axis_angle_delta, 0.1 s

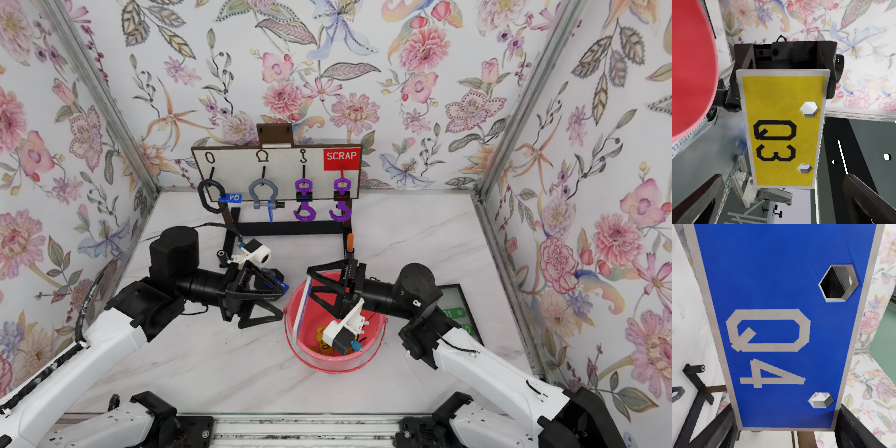R 200 -19 316, 19 98 8, 4 -9 100, 66. L 153 46 325, -18 -98 -11, 2 -12 99, 88. Camera -130 -55 880, 64 0 -77, 0 -100 1

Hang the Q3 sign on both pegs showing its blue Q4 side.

right position: 1.7 -1.1 0.0; rotation: 0.11 0.05 -0.99 3.9; gripper: 2.5
left position: 0.0 0.0 0.0; gripper: 8.8
